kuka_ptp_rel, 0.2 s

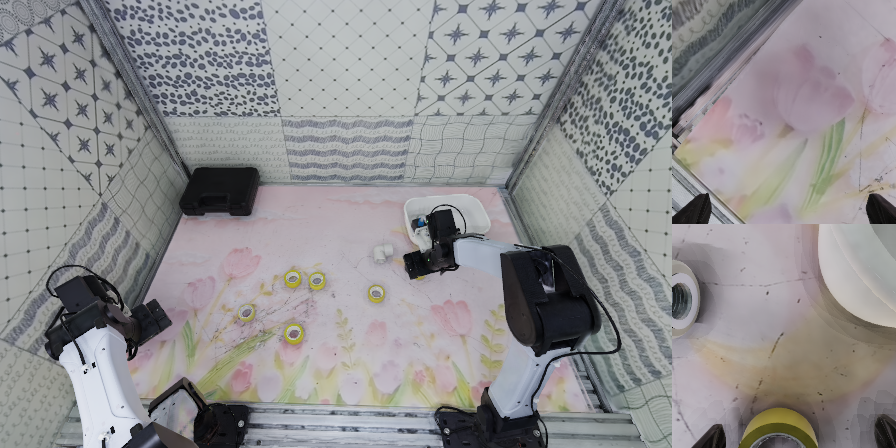R joints 9 105 60 -20 -3 -8, 401 -217 25, 40 14 -91, 33 -94 0, 80. L joints 43 49 41 -58 0 1, 146 443 132, 30 28 -91, 69 -73 0, 93. Camera -91 -11 805, 63 4 -77, 3 -100 -3

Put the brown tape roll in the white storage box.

R: PTP_REL {A1 -0.01, A2 -0.07, A3 -0.06, A4 -0.05, A5 -0.02, A6 -0.01}
R: GRIP(80.4)
